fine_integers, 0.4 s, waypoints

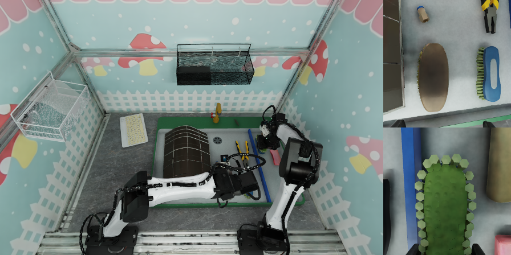R 436 -391 55, 28 4 -96, 5 -100 -2, 44. L 181 -159 150, 49 -21 -85, -4 -98 21, 64. Camera -126 -7 878, 64 0 -77, 2 -100 2
43649,-39067,5538,-30809,-736,-4347,4428,18112,-15911,14981,28272,171,7444,6381

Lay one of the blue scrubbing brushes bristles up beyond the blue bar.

43421,-40015,3510,-31089,-654,-4046,3336,17783,-15333,13767,29199,-404,7783,6430
